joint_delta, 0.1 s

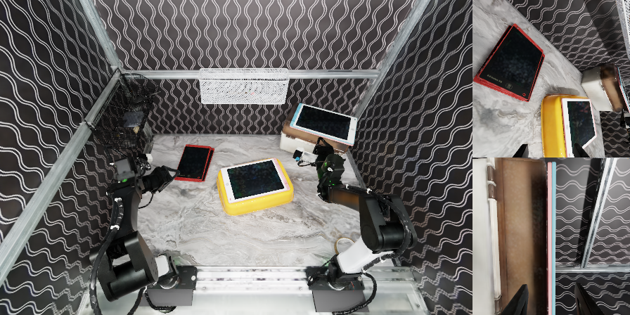R joints 4 94 43 51 10 -90, 480 -298 227, 100 -10 -1, 1 0 100, 47. L joints 23 75 55 -35 48 -18, 330 313 199, 64 -53 -56, 11 -65 75, 49. Camera -119 58 882, 62 0 -78, 1 -100 0

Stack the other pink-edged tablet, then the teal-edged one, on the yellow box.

R500500500500500500501 L501502491437509512501
